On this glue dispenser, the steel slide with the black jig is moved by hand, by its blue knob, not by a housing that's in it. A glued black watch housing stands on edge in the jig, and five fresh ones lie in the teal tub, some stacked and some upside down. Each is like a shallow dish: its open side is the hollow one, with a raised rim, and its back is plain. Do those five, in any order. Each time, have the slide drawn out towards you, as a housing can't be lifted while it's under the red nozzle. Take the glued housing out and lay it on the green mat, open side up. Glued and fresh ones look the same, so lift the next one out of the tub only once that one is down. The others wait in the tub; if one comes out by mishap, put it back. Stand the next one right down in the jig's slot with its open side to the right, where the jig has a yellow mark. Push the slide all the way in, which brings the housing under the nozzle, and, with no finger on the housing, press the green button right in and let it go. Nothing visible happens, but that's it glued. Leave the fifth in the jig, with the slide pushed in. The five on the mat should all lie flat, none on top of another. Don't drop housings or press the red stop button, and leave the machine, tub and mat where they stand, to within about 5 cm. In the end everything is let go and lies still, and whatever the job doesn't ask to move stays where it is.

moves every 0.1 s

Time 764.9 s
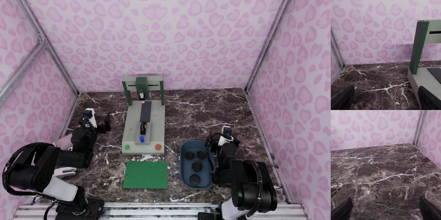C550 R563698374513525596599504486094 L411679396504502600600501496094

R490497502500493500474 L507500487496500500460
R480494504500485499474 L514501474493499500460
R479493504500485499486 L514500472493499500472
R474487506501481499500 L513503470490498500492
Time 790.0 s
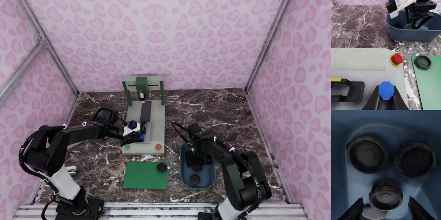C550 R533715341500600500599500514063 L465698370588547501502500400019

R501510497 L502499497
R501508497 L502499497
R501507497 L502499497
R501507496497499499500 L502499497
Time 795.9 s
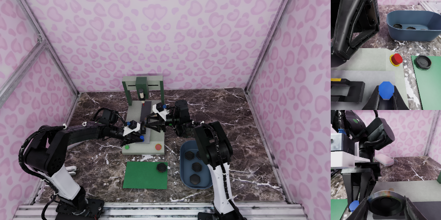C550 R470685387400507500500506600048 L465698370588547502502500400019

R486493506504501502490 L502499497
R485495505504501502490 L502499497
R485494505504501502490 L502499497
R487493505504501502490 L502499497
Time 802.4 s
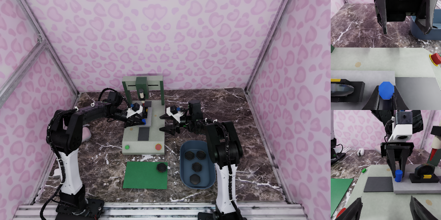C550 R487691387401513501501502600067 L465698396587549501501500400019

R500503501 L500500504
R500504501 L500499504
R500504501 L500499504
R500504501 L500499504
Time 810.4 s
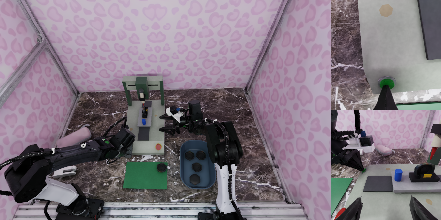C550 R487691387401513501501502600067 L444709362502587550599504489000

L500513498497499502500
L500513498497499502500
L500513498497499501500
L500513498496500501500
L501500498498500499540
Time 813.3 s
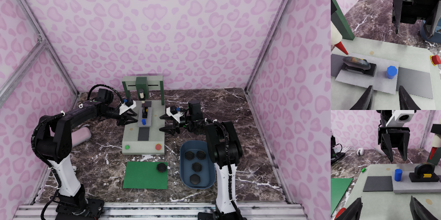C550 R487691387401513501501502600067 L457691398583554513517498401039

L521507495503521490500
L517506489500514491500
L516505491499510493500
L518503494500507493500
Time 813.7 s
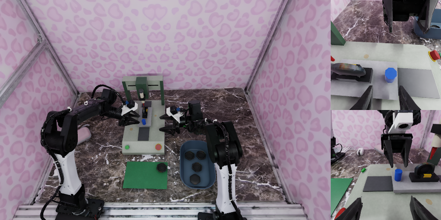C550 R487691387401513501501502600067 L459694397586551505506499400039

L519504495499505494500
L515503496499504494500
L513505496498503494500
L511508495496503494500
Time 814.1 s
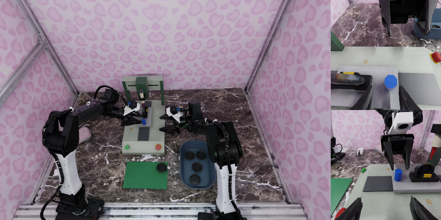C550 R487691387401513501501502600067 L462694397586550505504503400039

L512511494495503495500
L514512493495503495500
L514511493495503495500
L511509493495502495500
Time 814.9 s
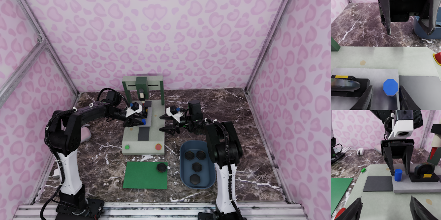C550 R487691387401513501501502600067 L464697397587550505504502400039

L507503494496502496500
L506504494496502496500
L504503496497502497500
L502501497498501498500
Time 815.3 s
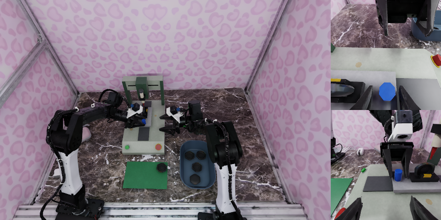C550 R487691387401513501501502600067 L466699396588547502503499400039

hold
L500498500
hold
hold
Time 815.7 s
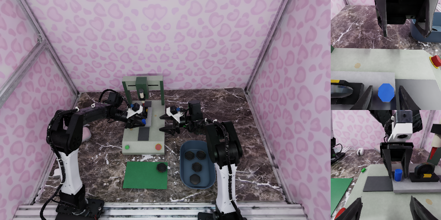C550 R487691387401513501501502600067 L466698396589546501502498400039

hold
L499499500500500500474
L499499500500500500474
L499499501500500500486
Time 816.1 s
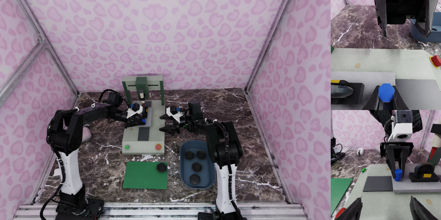C550 R487691387401513501501502600067 L466698396589546501502499400019

L499500500500500500495
L499499500500500500495
L500499500500500500495
L500499500500500500505
hold
L500500487
L500500474
L499500462
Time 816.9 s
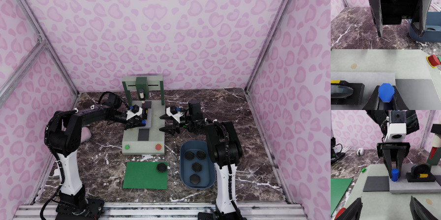C550 R487691387401513501501502600067 L466698392589545501501500400019

L499500458
L499500460
L500500460
L500500462
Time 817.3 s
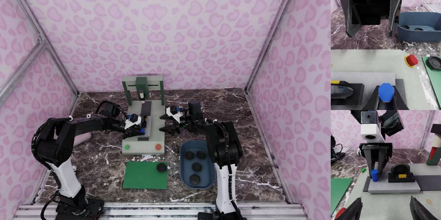C550 R487691387401513501501502600067 L466698378589545501501500400019

L500501464
R491502500500500502500 L500500472
R482503500500500503500 L500500479
R474505499500500504500 L500500489
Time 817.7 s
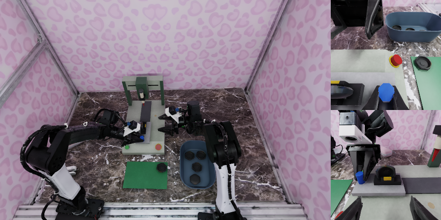C550 R484692387401511500500502600067 L466698370589545501501500400019

R470505500499500505500 L500500494
R471503502500501505500 L500500497
R473500505501502505500 L500500497
R476498506502503504500 L500500497
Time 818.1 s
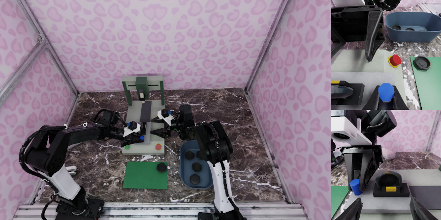C550 R474695385400508498498504600067 L466698369589545501501500400019

R478497506502503503500 L500500497
R486495508502503503500 L500500497
R488494509503503502500 L500500497
R489494510503503502500 L500500497
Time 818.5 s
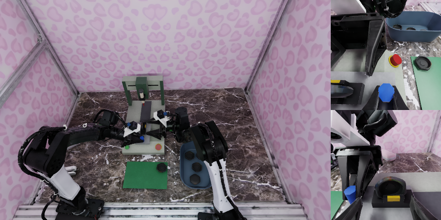C550 R470696385400506498499505600067 L466698369589546502502500400019

R488495509503503501500 L500500497
R490496507503502501500 L500500497
R491497507 L500500497
R491497508502502501500 L500500497
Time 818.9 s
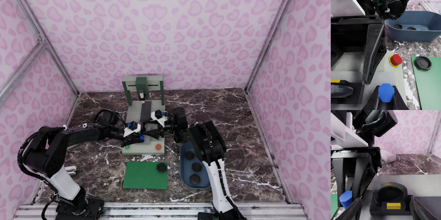C550 R467696385400506499499504600067 L466698369588547503503500400019

R490497508502502501500 L500500497
R488497507 L500500497
R491497507 L500500497
R495496507502502501500 L500500498
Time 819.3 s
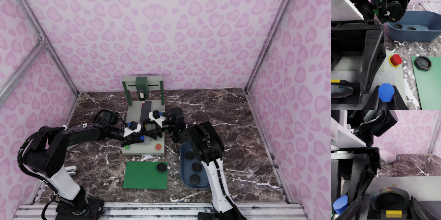C550 R464696385400506498499504600067 L466698369588547503503500400019

R498496507502502501500 L500500498
R498496507502502501500 L500500498
R498496507502502501500 L500500498
R498496507502502501500 L500499498
R499496506 L500499498
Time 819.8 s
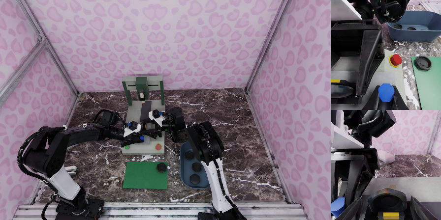C550 R464696386400505500500503600067 L466698369588547503503500400019

R499497504 L500500498
R499499502 L500500498
L500500498
L500499498
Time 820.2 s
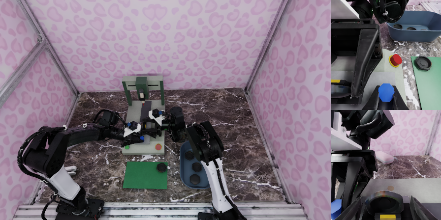C550 R464695387400505500501502600067 L466698369588547503503500400019

L500499498
L500500498
L500500498
R500499499500500500471 L500500498
R500499500500500500471 L500499498
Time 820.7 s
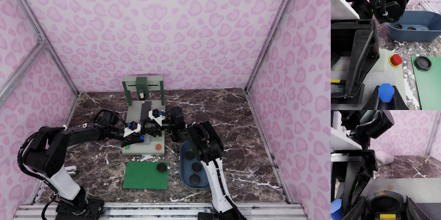C550 R464695387400505500501503600052 L466698369588547503503500400019

R500499500500500500484 L500500498
R500499499500500500489 L500500498
R500499500500500500489 L500499498
R500500499500500500489 L500500498
R499491500 L500500498
R499483501 L500499498
R499474501 L500499498
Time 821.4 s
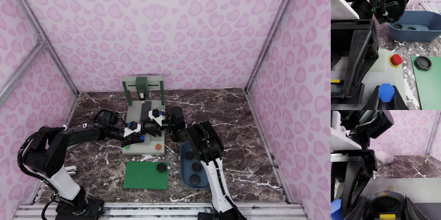C550 R464695387400505500501503600050 L466698369588547503503500400019

R499465501 L500500498
R499455501 L500500498
R499448501503500501490 L500500498
R507448502503502499490 L500499498
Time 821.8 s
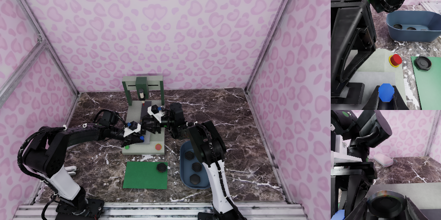C550 R463688388400506501501505600050 L466698369588547503503500400019

R516453504502504497490 L500500498
R528468494501506491490 L500499498
R537479486501507486490 L500500498
R535490484500506486490 L500499498
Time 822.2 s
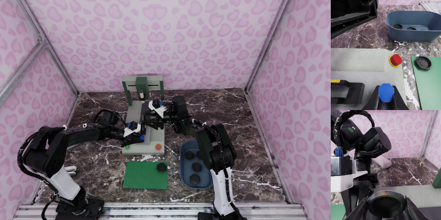C550 R469677386401513505506503600050 L466698369588547503503500400019

R533501475499505484490 L500499498
R530512466496505482490 L500499498
R529517463495504482490 L500499498
R531512461496504481490 L500500498
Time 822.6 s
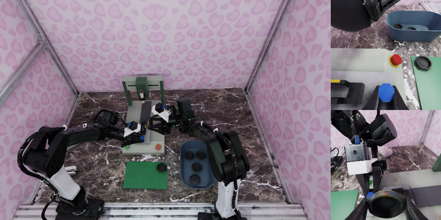C550 R477679378405529509511505599050 L466698369588547503503500400019

R533508462498505481490 L500500498
R532508463498505482490 L500500498
R533509461497504481490 L500500498
R533511461497504480490 L500500498
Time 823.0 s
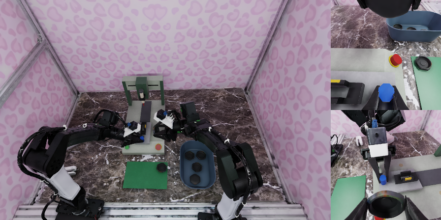C550 R484679368412545513516503599050 L466698369588547503503500400019

R532512462496504481490 L500500498
R531514458495505480490 L500500498
R529515455494505479490 L500500498
R524514462495504482490 L500499498
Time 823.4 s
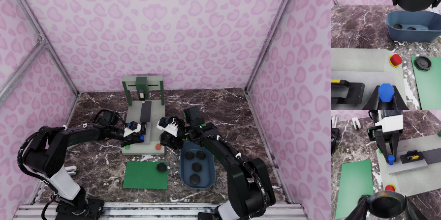C550 R493682358422561517523503597050 L466698369588547503503500400019

R516516460494505481490 L500499498
R511519459493506479490 L500500498
R501524456490508476490 L500500498
R495524459489511475490 L500499498
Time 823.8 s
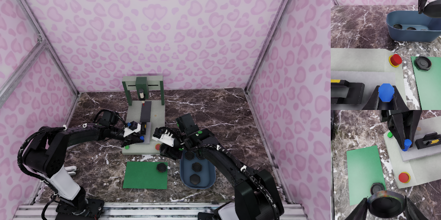C550 R492686347437576515525502597050 L466698369588547503503500400019

R488526467489513476490 L500500498
R485525475490515478490 L500499498
R488519486492515482490 L500499498
R485518490493515483490 L500500498
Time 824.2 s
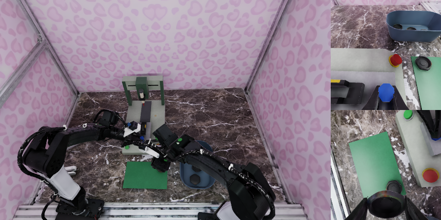C550 R484694337456589512533504594050 L466698369588547503503500400019

R482516489493515484490 L500500498
R481514489494513485490 L500500498
R480516486493513484490 L500499498
R480517485493514483490 L500499498
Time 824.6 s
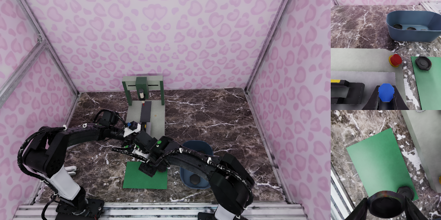C550 R474699333470595510542504590050 L466698369588547503503500400019

R482515486493513485490 L500500498
R482516484493512484490 L500500498
R483517483492513482490 L500500498
R485515484493512483490 L500499498
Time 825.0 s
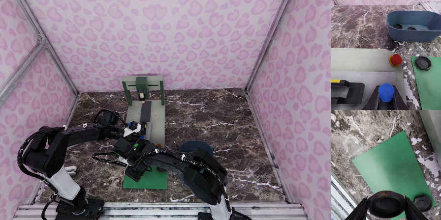C550 R463704329484598506551503586050 L466698369588547503503500400019

R485519484493510484490 L500499498
R489520486493509485490 L500499498
R492517491494508487490 L500500498
R494517495496506490490 L500500498
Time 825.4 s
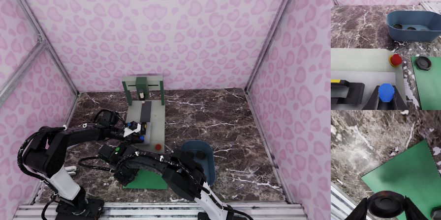C550 R454711326494600502557502582050 L466698369588547503503500400019

R499514497497504492490 L500500498
R500512499498502494490 L500499498
R502510499498501495490 L500500498
R504509498499501496490 L500500498
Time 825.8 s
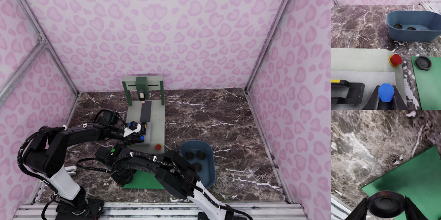C550 R451715326496600501559501580050 L466698369588547503503500400019

R506509497499500496490 L500500498
R505509497499500496490 L500500498
R506510497499500496490 L500500498
R507512498499500496490 L500499498
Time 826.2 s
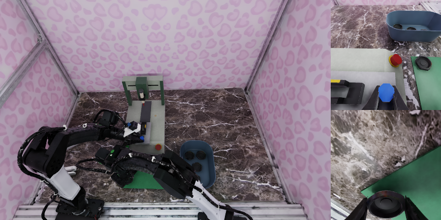C550 R451716326497600501560501580050 L466698369588547503503500400019

R507511498499500496490 L500500498
R508512498499500496490 L500500498
R510512497499500496490 L500500498
R511511497498500496490 L500499498
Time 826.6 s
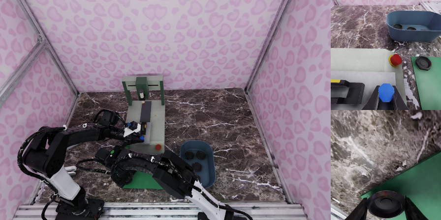C550 R450718326496600501560501580050 L466698369588547503503500400019

R511509496498500495490 L500499498
R510506497498500495490 L500499498
R510506497498500495490 L500500498
R510505497499500496490 L500499498
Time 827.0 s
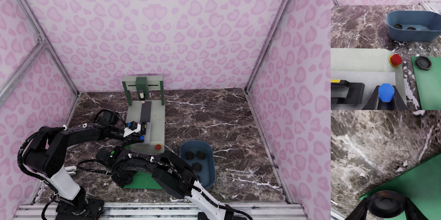C550 R450719326497600501560501580050 L466698369588547503503500400019

R508504497499500497490 L500500498
R508503498499500497490 L500499498
R506501498 L500500498
R504500499 L500499498
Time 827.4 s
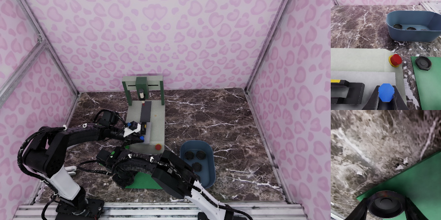C550 R452720325499600500560501580050 L466698369588547503503500400019

R503500499 L500499498
R502500500 L500500498
L500500498
L500499498
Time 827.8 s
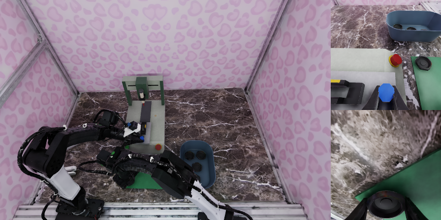C550 R452720325500600500560500580050 L466698369588547503503500400019

L500500498
L500500498
R500499500500500500514 L500500498
R500499500500500500514 L500499498
R500499500500500500511 L500499498
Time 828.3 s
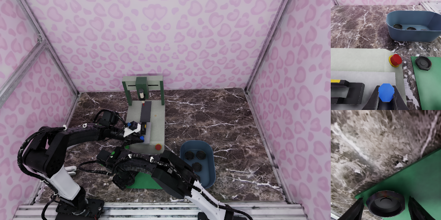C550 R452720325500600500560500580063 L466698369588547503503500400019

L500500498
L500500498
L500499498
R500490500 L500500498
R500481500 L500499498
R502470499 L500500498
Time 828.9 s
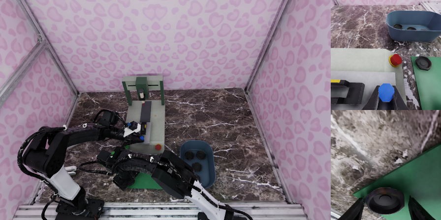C550 R454719325502600499560500580063 L466698369588547503503500400019

R502460500 L500499498
R514459500502500504500 L500500498
R527459501502500505500 L500500498
R535462501502500505500 L500499498
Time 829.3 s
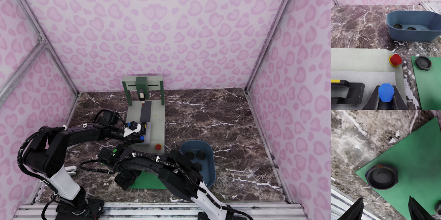C550 R460711323503600499560499580063 L466698369588547503503500400019

R537468503503499505500 L500500498
R537475504503499505500 L500499498
R538478503503498504500 L500500498
R522482504503498505500 L500500498
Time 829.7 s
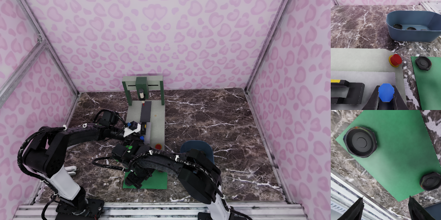C550 R474705322503600499561499579063 L466698369588547503503500400019

R522482506503498506500 L500500498
R526483506503498505500 L500500498
R537483505502498504500 L500500498
R538482510503498505500 L500499498
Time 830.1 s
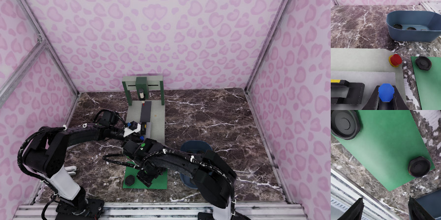C550 R484702324501600500562499579063 L466698369588547503503500400019

R538484513503497505500 L500500498
R538488515502496505500 L500500498
R537492519502496504500 L500500498
R536495521502495505500 L500499498
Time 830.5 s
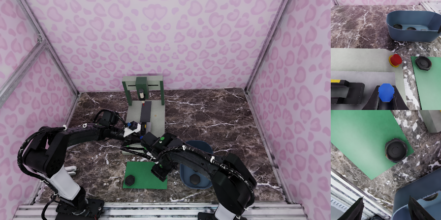C550 R499699329500600501563500578063 L466698369588547503503500400019

R534496522503495505500 L500500498
R521496515503495504500 L500500498
R519496515503494505500 L500500498
R522496518503494505500 L500500498
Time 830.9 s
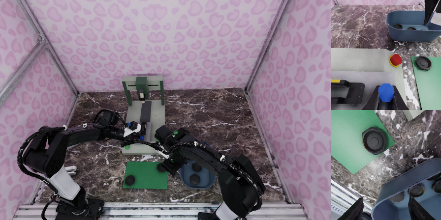C550 R509700334500600501562499578063 L466698369588547503503500400019

R531497521502495505500 L500499498
R535496524503496505500 L500500498
R533497522503494505500 L500499498
R529497520503493505500 L500500498
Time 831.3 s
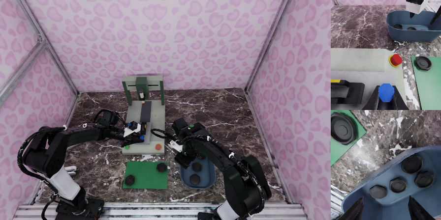C550 R522700341499600501564499577063 L466698369588547503503500400019

R518496515503493505500 L500500498
R513496513503494505500 L500500498
R510496511503494505500 L500499498
R510496511503495505500 L500500498
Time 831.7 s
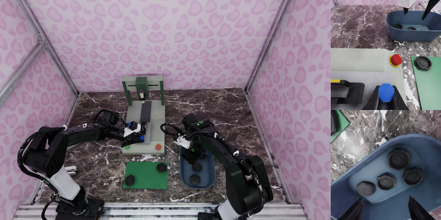C550 R529701345498600502562499578063 L466698369588547503503500400019

R510497511502496505500 L500500498
R507497510502496505500 L500500498
R504497509502496505500 L500499498
R502497509502496505500 L500499498
